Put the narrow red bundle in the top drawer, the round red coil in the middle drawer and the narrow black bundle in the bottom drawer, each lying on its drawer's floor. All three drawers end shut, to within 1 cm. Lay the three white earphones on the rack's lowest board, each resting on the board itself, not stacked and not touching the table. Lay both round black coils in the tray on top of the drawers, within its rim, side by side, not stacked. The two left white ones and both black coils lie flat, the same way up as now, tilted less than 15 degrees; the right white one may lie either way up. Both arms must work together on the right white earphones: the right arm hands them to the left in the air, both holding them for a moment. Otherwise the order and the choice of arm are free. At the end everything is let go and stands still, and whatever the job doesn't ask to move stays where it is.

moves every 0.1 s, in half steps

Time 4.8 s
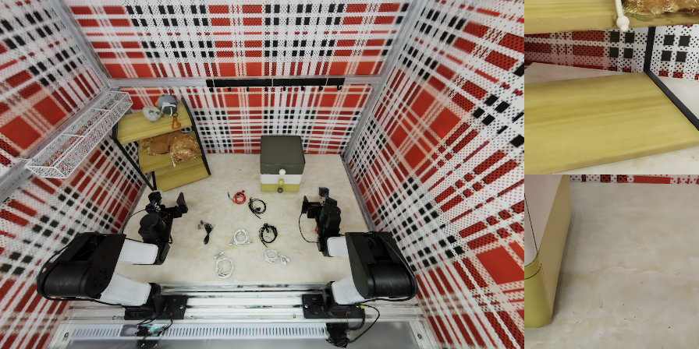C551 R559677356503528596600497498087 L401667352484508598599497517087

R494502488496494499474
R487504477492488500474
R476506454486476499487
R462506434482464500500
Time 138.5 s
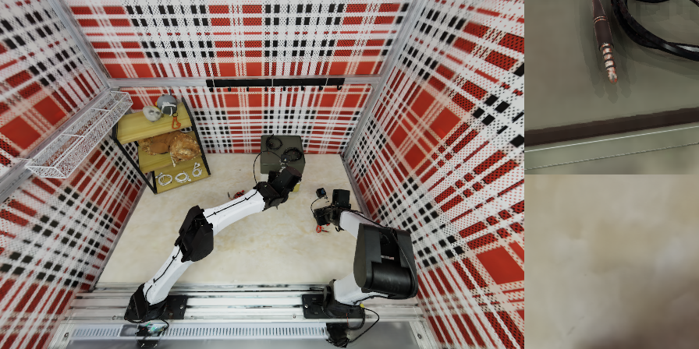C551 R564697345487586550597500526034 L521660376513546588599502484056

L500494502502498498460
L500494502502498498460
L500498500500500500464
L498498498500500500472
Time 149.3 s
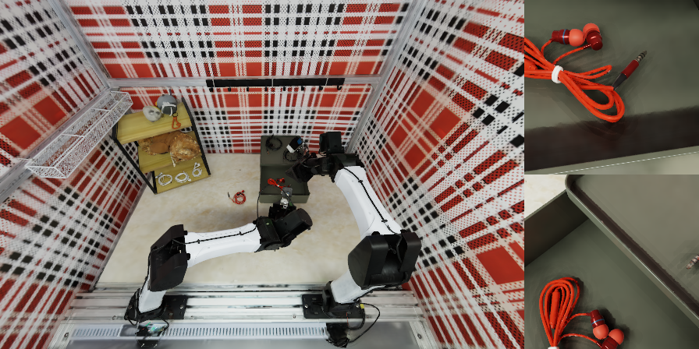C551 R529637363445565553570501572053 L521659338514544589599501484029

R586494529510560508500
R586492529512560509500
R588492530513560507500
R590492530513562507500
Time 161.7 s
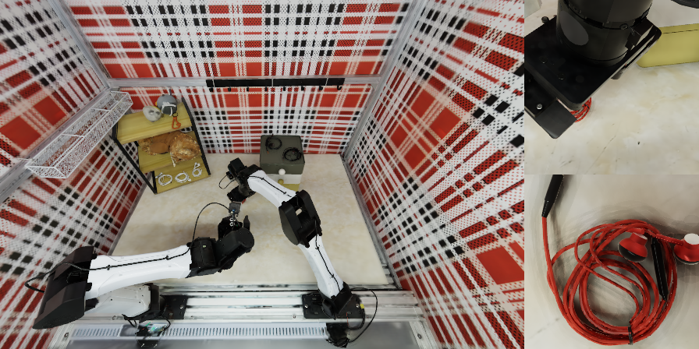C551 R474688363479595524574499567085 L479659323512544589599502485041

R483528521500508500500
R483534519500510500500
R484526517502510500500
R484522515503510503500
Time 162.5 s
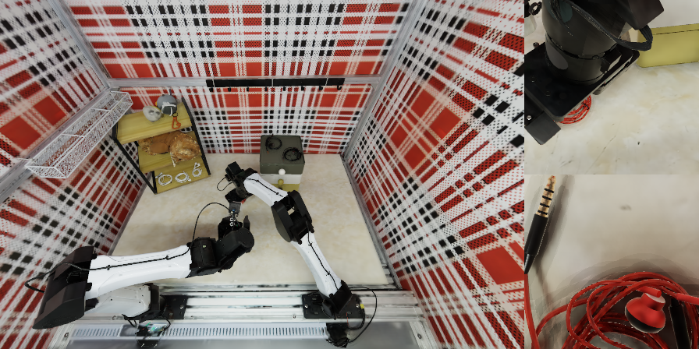C551 R470697366479595524576501565085 L479659323512544589599502485041

R496518507502506500500
R498518508502506500500
R499524506
R499520506
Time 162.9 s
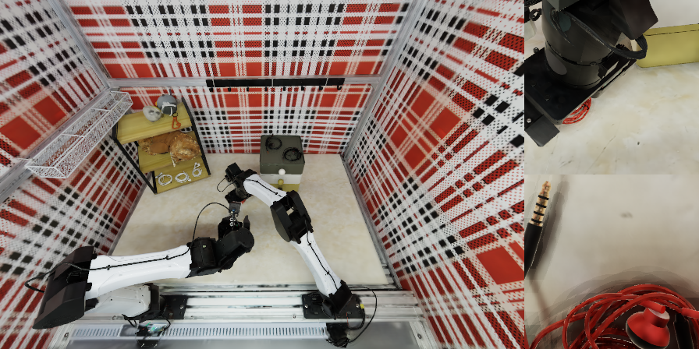C551 R470699367479595524576501565085 L479659323512544589599502485041

R501516504
R502512502
R502512500
R504512501
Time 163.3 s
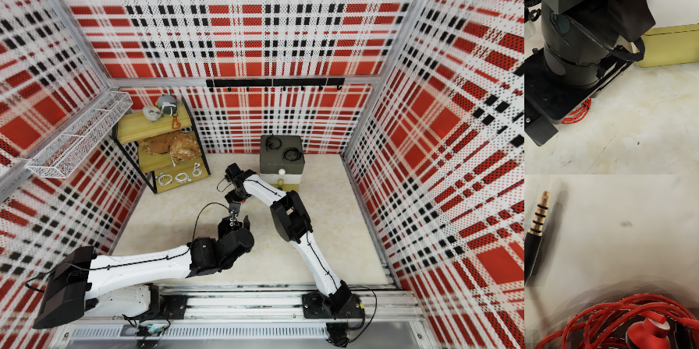C551 R469699367478594525576501564085 L479659323512544589599502485041

R504512499
R504510499
R504508499
R505508497
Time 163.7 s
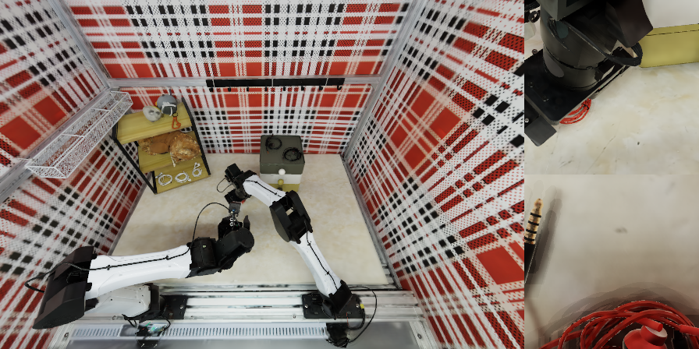C551 R469700368479594526578500563085 L479659323512544589599502485041

R505508495
R505508495
R505508495
R505508495
R505508495
R505508495497500497460
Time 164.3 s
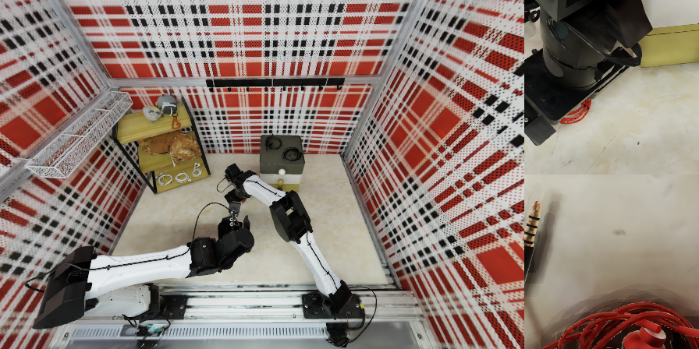C551 R469700368479594527578500563077 L479659323512544589599502485041

R505508495497500497460
R506508493497500497460
R506506493497500497460
R506506493497500497460
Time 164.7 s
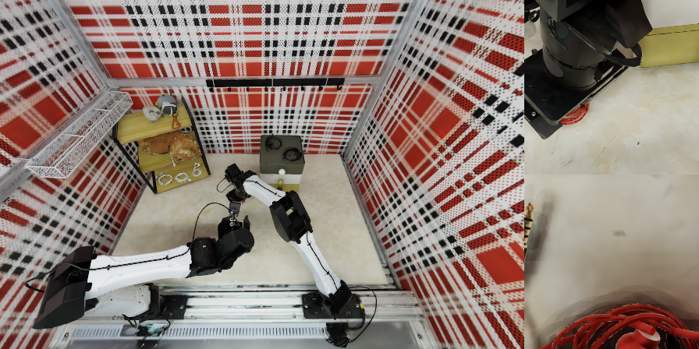C551 R469700368479594527578500563067 L479659323512544589599502485041

R505500495
R505492495
R505486495
R503480497
R502480498
R500480502
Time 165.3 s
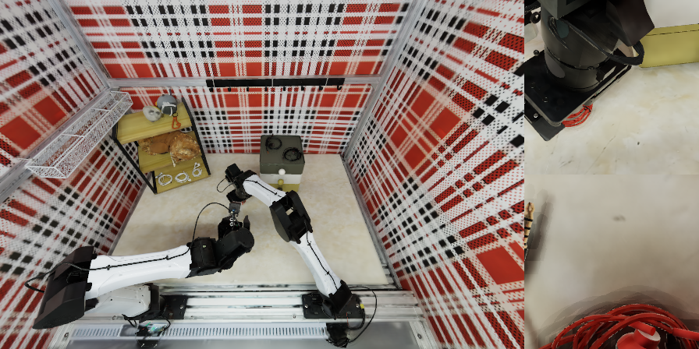C551 R470700367480595525578500563067 L479659323512544589599502485041

R497480503
R497480505
R497480505
R497480505
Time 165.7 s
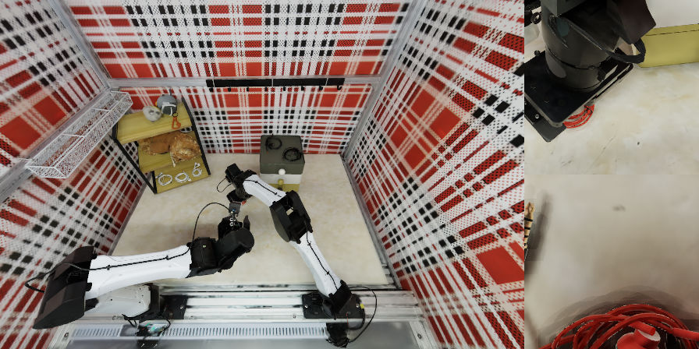C551 R471700366481595524578500563067 L479659323512544589599502485041

R496482507
R492482510505498503490
R491484512507498506490
R489484514507498506490
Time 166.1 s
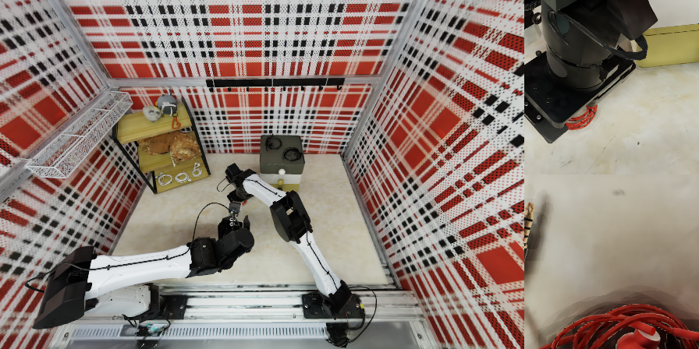C551 R471699365482596522578500562067 L479659323512544589599502485041

R489484514507500506490
R491486514507500506490
R491488512507500506490
R494490509505500503490
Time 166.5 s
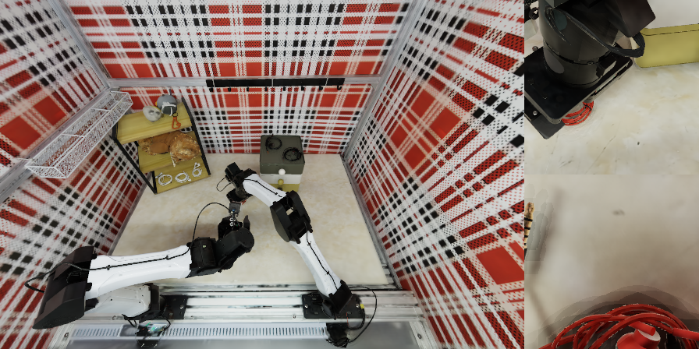C551 R470699367480595524578500562067 L479659323512544589599502485041

R497492503
R500494500
R500494498
R502496498
